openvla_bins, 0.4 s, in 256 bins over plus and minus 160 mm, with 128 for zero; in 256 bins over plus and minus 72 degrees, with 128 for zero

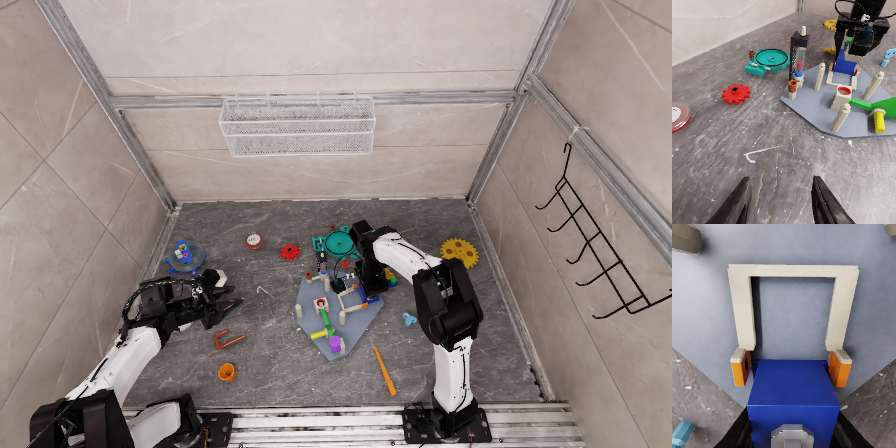R 99 194 942, -1 64 77, -32 -73 60, 48. L -270 190 832, 72 -15 68, 61 60 -51, 40. Camera 896, -1 -64 -77

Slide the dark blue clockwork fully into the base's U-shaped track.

122 130 127 128 128 128 105 128 128 128 128 128 128 111
